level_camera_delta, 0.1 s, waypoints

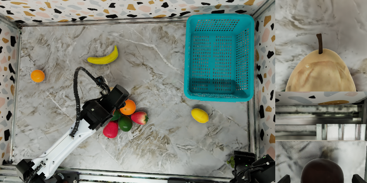R 334 806 -237, 32 95 0, -2 0 -100, 77. L -200 786 29, -8 95 29, 93 -3 37, 60. Camera 854, -12 99 7, 99 12 0

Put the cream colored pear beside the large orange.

R493513499500497504501 L500534497496501502490
